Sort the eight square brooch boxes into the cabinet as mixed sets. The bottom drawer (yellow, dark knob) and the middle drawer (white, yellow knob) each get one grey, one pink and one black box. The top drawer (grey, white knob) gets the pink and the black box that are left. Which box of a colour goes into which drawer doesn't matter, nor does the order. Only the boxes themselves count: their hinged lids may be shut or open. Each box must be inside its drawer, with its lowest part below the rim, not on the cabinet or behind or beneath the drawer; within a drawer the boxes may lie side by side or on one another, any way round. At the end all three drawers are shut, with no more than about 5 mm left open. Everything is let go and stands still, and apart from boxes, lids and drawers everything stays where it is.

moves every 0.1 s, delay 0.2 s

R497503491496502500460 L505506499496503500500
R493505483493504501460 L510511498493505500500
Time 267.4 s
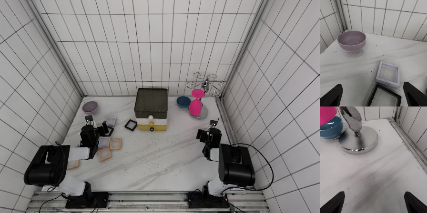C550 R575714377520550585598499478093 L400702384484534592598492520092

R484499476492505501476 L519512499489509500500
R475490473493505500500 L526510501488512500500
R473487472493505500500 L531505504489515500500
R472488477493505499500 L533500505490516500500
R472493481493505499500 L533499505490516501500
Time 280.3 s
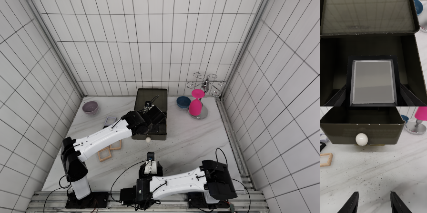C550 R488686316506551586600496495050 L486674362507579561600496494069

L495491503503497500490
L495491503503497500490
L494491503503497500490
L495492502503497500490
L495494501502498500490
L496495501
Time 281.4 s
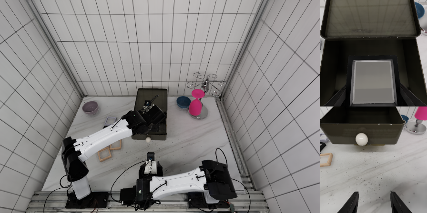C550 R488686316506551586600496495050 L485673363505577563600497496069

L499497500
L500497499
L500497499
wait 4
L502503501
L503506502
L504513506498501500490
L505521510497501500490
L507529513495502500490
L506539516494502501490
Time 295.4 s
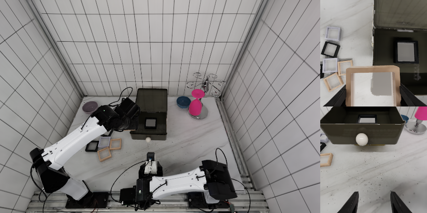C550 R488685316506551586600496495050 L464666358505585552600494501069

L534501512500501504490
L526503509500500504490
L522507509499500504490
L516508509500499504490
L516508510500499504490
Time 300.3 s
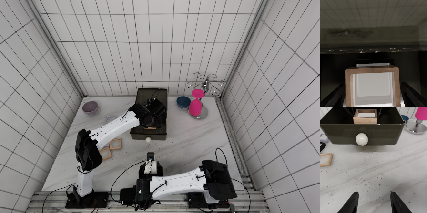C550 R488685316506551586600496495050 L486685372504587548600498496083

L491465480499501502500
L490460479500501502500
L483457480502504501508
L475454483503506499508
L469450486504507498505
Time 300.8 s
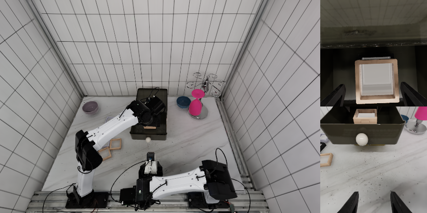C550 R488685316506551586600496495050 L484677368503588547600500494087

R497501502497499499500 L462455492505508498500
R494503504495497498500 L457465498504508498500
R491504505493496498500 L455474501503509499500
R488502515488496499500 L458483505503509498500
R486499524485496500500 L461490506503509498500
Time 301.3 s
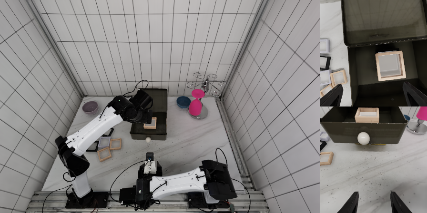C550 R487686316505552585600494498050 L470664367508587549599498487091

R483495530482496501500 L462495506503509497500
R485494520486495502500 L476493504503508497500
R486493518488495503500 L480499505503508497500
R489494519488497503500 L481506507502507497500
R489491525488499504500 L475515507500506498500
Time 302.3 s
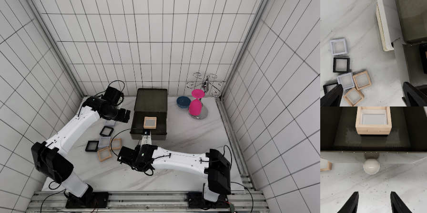C550 R482684334506572569600495497050 L443675373512590542598498478091

R498499506 L482512508501505499500
R498500503 L482516508500505499500
R498501502 L476523509498505500500
R498501502 L481520508498504500500
R498501502 L482523509498505501500
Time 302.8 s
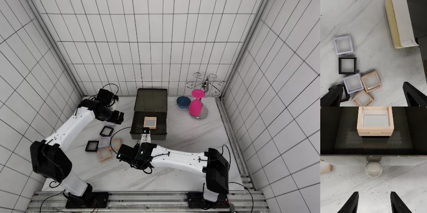C550 R482683335506572569600496496050 L432683376511592539597498477091

R498500502 L481525509498505501500
R498500501 L476529510497505501500
R498500500 L480524508497504500500
L482525509498504500500
L483526509498504500500
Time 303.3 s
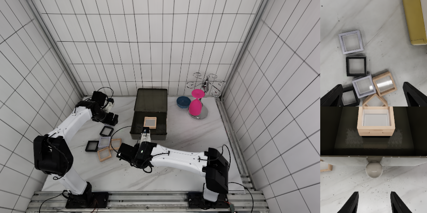C550 R481683336506573568600496496050 L421694379509594532597499475091

L479530510498503500500
L482526509498502500500
L487525506
L493521505500502499500
L495521503
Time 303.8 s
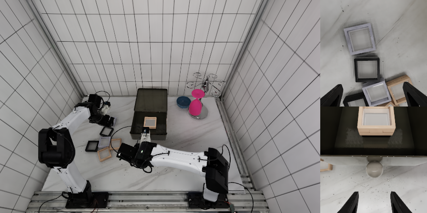C550 R481683336506573568600496497050 L412705383508596528596500473091

L495519503499501499500
L496517502
L498513502
L499511501
L500507500
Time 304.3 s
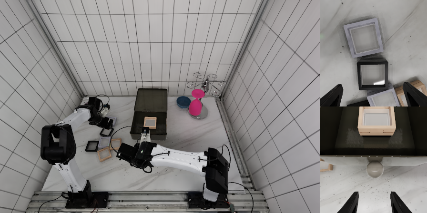C550 R481683336505573568600496497050 L409712384508596527596500473091

L501507498499500499500
L502508495498500498500
L502509493497499498500
L502510493496499498500
L502507494497499498500
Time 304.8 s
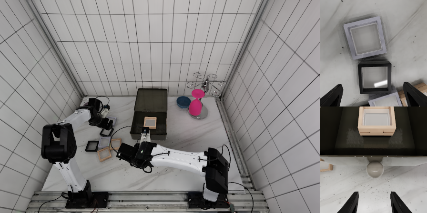C550 R481683336505573568600496497050 L408715383508596526596500473091

L503505495
L502502496
L503502496
L503501496
L503501496
L502502496
L502501496
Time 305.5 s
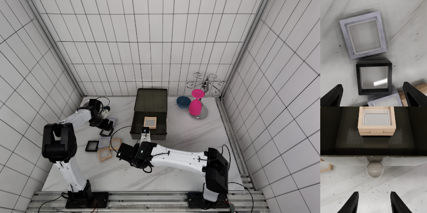C550 R481683336505573568600496497050 L409716383508597525596499473091

L501501497
hold
hold
hold
hold
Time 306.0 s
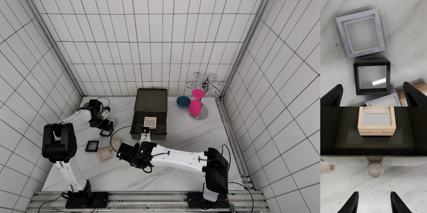C550 R481683336505573568600496497050 L409717382509597523596497473091

hold
R499500503
R497500507501499501500
R496502516
R497503525501498501500
R499505531
R499507533501497500500
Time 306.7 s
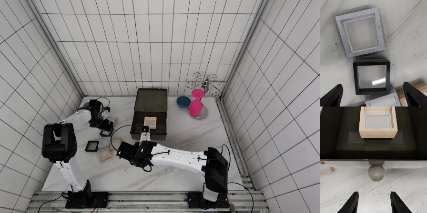C550 R481683339505573569600497496050 L409717382509597523596497473091

R498506531501497499500
R497506530502496499500
R496504535503496499500
R496501542505496500500
R496500532504497501500
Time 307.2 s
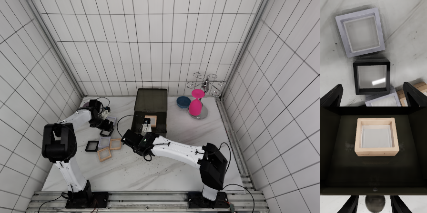C550 R482685352506571570600496496050 L409717382509597523596497473091

R495498534504497501500
R494496537505497501500
R494495533504497502500
R495494534505498502500
R494493531505497503500
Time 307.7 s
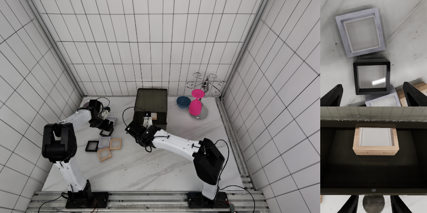C550 R483687366508568573600494495050 L409717382509597523596497473091

R493493530504497503500
R494493528504498503500
R494493524504498503500
R495493520503498503500
R495493516503498503500
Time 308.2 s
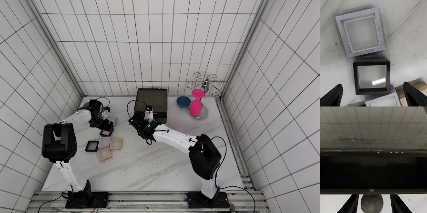C550 R484687376508565575600494495050 L409717382509597523596497473091

R495494515503498503500
R495494515503499503500
R495494515502499503500
R495494514502499503500
R496495512502499503500
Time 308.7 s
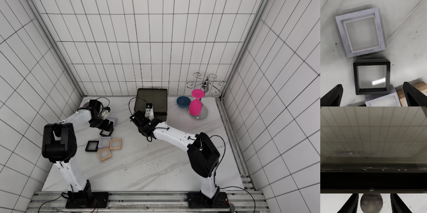C550 R484687380508564576600494495050 L409717382509597523596497473091

R496495510502499503500
R496495509502499503500
R496495508502499503500
R495495507502499503500
R495495506502499503500
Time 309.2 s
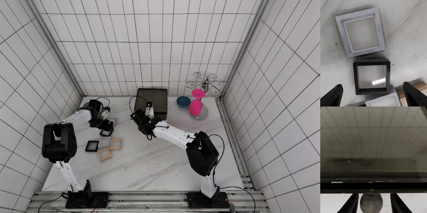C550 R484687382508564576600494495050 L409717382509597523596497473091

R495495506502499503500
R495495506502499503500
R496495506501499503500
R496496504
R497497502
hold
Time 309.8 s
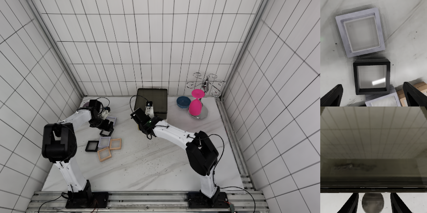C550 R483686383506563577600496495050 L409717382509597523596497473091

hold
hold
hold
R499499496504502502500
R497498494508503504500
R495508483513504505500
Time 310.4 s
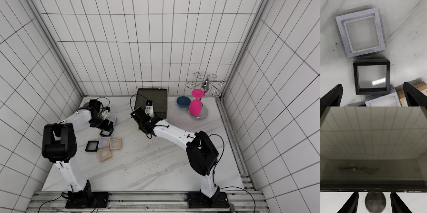C550 R483685384505563578600497496050 L409717382509597523596497473091

R495514472517504506500
R494508472516504506500
R494505480519504508500
R495505490521504510500
R499512491520504508500
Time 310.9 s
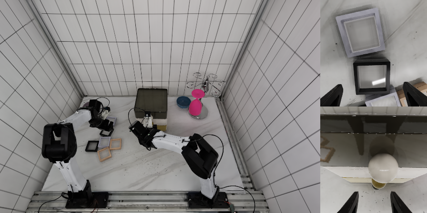C550 R479697375504554584600498497050 L409717382509597523596497473091

R502519497517503505500
R500525502515502502500
R503535505512501499500
R504528503509501499500
R506522505507501498500
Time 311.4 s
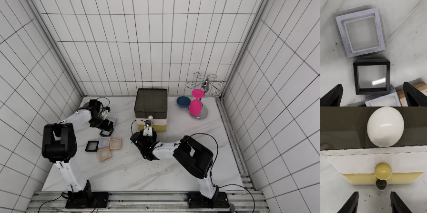C550 R480708374504539592600502495050 L409717382509597523596497473091

R507516507506501498500
R508517507504501497500
R511517504502502496500
R512513506501502496500
R511509507501501496500
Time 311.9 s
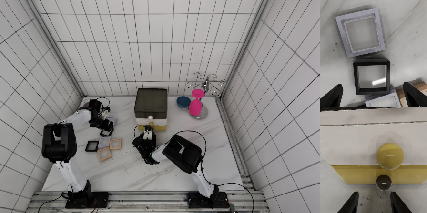C550 R479717377503534594600500496050 L409717382509597523596497473091

R510508507500501496500
R509507507500501497500
R505505506
R502503507
R501502508
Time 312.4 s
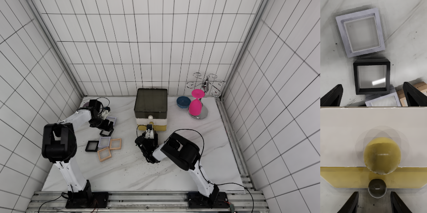C550 R482719380506533594600497495050 L409717382509597523596497473091

R501502505
R502504503500500499500
R503505502
R502505501
R503504500
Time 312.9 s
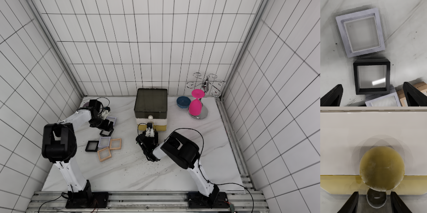C550 R482719383506533594600497495050 L409717382509597523596497473091

R502502499
R501502499
R501502499
R501503499
R501503499
R501502499
R502502499
R502502499
R502502499
R502502499
R502502499
R502502499500501500464 L500504503501500500500
R501502499500501500464 L500509505503500500500
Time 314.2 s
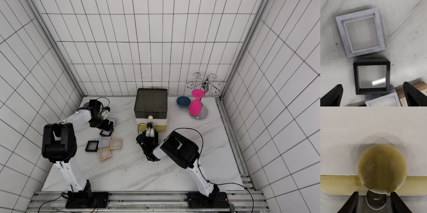C550 R483720383506532594600497495050 L409717382509597523596497473091

R501502499500501500480 L499516505
R500501499500500500486 L499521505
R502504494498501500486 L499522506
R504507489496502499486 L500524505501500500500
R505509475492503499490 L500526503
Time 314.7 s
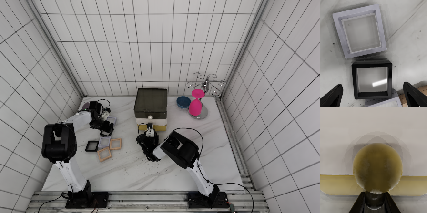C550 R483720383506532594600497494029 L409720382509596526596498474091

R509512462489504499490 L500527501498500500500
R510512461488504499490 L500523501
R511512457487504498490 L500519501
R512513455486504498490 L500517501
R513513456486504498490 L500517500
